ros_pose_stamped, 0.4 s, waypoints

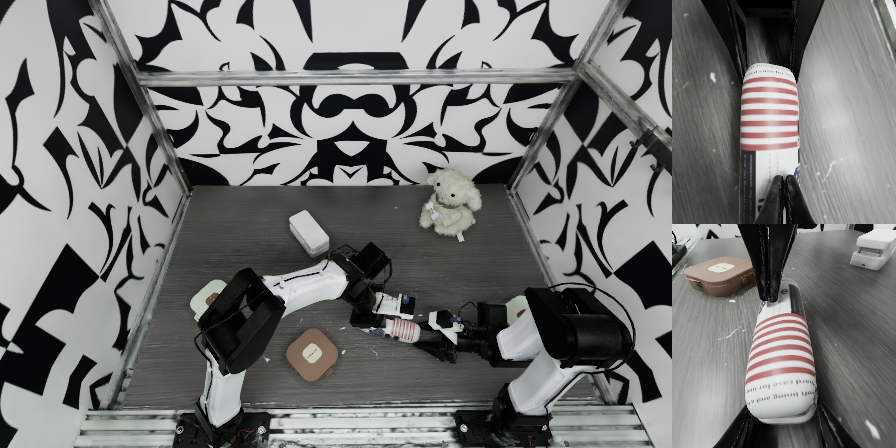R 208 -156 16, 25 90 -35, 96 -27 -1, 43. L 222 -56 62, -17 -49 -85, -96 27 4, 0. Camera -122 67 885, 63 -1 -78, -1 -100 1
right_pose: {position: {x: 0.2076, y: -0.1562, z: 0.0162}, orientation: {x: -0.657, y: -0.496, z: -0.450, w: 0.347}}
right_gripper: {position: 0.0433}
left_pose: {position: {x: 0.2216, y: -0.0557, z: 0.0619}, orientation: {x: 0.586, y: -0.764, z: 0.148, w: 0.227}}
left_gripper: {position: 0.0000}

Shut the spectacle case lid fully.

right_pose: {position: {x: 0.2076, y: -0.1561, z: 0.0163}, orientation: {x: -0.656, y: -0.496, z: -0.450, w: 0.348}}
right_gripper: {position: 0.0000}
left_pose: {position: {x: 0.2352, y: -0.0588, z: 0.0450}, orientation: {x: 0.588, y: -0.767, z: 0.154, w: 0.207}}
